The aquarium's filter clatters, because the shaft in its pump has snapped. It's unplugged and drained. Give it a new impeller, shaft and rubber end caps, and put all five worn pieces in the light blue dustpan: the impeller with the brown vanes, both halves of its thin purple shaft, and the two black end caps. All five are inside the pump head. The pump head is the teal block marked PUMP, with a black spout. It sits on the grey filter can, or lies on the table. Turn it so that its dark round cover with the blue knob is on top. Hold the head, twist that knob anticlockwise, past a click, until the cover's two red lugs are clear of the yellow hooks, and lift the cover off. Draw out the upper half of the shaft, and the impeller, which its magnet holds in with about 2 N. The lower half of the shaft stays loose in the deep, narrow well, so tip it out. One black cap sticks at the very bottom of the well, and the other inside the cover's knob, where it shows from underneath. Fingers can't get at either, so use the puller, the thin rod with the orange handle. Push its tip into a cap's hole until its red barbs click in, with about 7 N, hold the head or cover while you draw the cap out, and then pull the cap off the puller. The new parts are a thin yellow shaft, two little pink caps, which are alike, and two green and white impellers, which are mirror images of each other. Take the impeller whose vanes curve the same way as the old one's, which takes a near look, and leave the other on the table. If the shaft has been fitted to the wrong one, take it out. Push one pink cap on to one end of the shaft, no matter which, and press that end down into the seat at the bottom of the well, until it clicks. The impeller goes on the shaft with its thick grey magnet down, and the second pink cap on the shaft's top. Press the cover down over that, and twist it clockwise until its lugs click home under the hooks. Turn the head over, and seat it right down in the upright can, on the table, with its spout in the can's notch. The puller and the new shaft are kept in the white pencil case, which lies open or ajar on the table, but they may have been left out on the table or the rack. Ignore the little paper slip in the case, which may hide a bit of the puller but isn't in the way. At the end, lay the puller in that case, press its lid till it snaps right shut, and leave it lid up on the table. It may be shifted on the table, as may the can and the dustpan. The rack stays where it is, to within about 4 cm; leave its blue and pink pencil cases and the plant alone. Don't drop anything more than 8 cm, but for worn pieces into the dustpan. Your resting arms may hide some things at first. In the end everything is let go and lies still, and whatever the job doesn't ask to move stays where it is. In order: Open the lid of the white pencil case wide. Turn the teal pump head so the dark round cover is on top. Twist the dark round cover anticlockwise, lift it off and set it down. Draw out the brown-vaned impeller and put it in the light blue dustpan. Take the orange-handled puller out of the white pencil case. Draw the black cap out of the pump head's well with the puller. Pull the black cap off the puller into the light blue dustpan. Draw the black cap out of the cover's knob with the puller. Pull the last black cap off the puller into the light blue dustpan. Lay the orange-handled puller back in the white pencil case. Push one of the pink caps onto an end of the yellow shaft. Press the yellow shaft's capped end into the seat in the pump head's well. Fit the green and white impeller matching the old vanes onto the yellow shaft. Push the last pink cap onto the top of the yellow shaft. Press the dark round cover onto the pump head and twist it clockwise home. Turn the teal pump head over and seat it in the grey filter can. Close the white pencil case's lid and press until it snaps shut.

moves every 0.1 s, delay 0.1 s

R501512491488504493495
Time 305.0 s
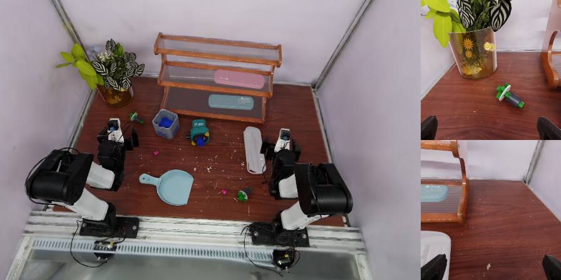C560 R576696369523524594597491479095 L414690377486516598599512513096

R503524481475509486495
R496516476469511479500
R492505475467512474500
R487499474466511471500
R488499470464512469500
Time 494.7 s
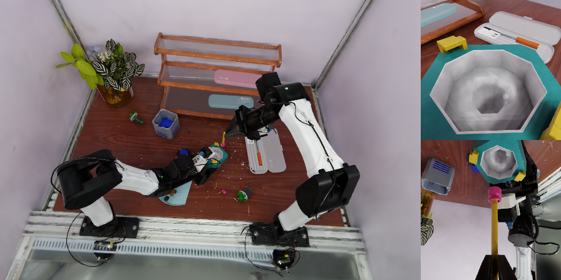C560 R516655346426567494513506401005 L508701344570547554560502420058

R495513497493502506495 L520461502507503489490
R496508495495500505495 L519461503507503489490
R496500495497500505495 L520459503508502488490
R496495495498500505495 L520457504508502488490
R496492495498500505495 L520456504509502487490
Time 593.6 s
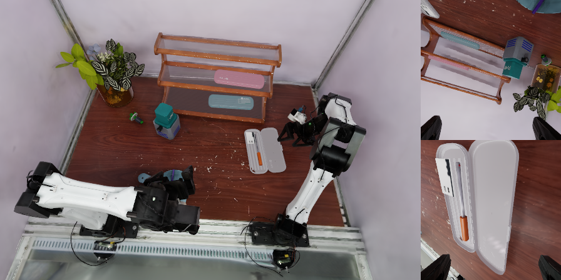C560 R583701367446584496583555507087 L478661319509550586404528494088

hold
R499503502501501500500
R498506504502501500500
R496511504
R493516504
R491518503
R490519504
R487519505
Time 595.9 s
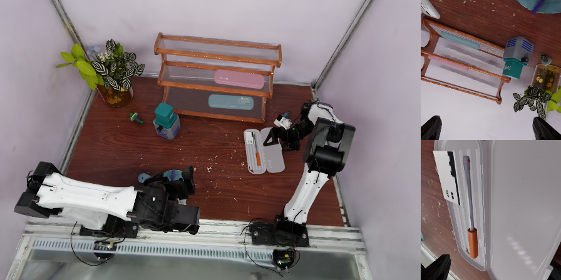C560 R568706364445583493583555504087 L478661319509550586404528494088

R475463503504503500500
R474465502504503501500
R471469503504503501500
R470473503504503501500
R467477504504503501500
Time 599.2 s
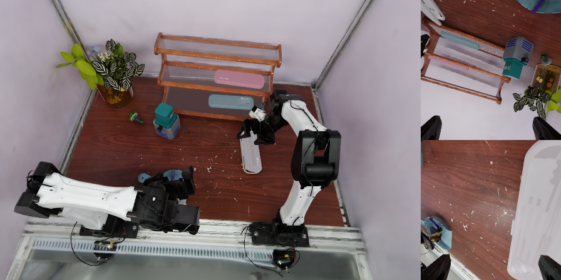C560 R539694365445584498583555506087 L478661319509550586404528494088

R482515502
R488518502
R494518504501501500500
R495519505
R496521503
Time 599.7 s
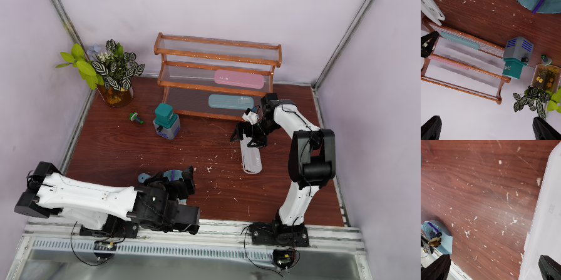C560 R534699364444583498583556507087 L478661319509550586404528494088

R497523501499500499500
R500523498497500497500
R503525495495500495500
R505527492494500494500
R508528490493500493500
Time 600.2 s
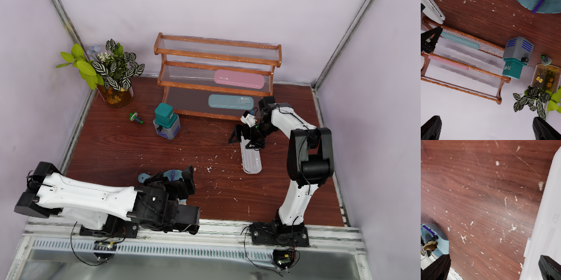C560 R533704363445583497583556506087 L478661319509550586404528494088

R507522492494500493500
R506516495496500494500
R504512496497500496500
R502508497497500497500
R501499497498500499500
R501490497498499500500
R505478496
R509465495497499500500
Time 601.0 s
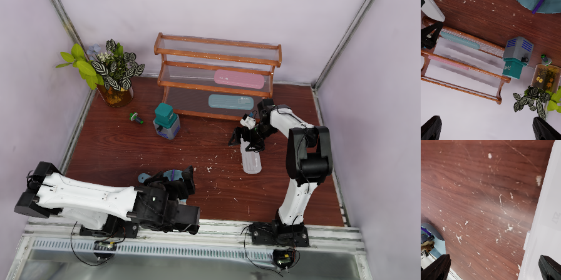C560 R533705362445583494583555504087 L478661319509550586404528494088

R512453498
R515446499
R515447499502499500500
R513451499
R510463499502499500500
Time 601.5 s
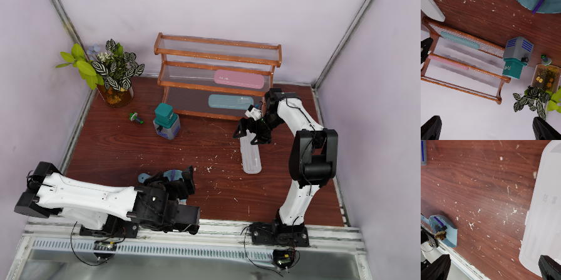C560 R537689364445583495583555505087 L478661319509550586404528494088

R507472501503500500500
R505483499
R504486500
R503487501
R503487501
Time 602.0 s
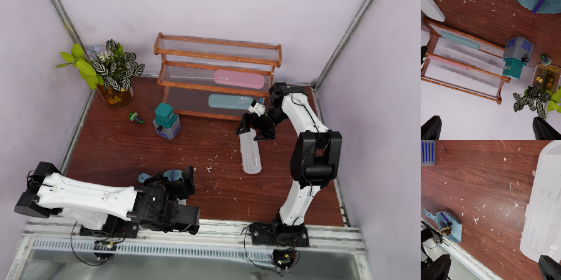C560 R539685364445583495583555504087 L478661319509550586404528494088

R503488502503500500500
R503488502503500500500
R502489502
R501493500
R500497499
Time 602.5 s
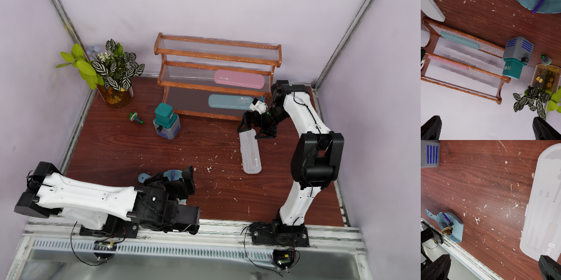C560 R539682364445583497583555506087 L478661319509550586404528494088

hold
hold
hold
hold
hold
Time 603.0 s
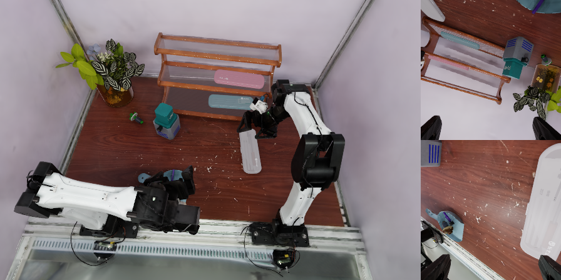C560 R539682364445583497583555506087 L478661319509550586404528494088

hold
hold
hold
hold
hold
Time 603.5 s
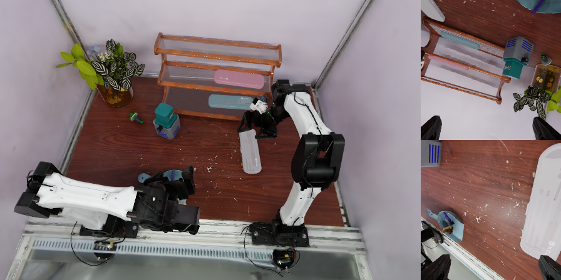C560 R539682364445583497583555506087 L478661319509550586404528494088

hold
hold
hold
hold
hold
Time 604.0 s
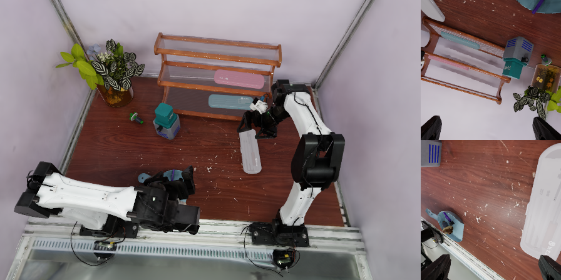C560 R539682364445583497583555506087 L478661319509550586404528494088

done
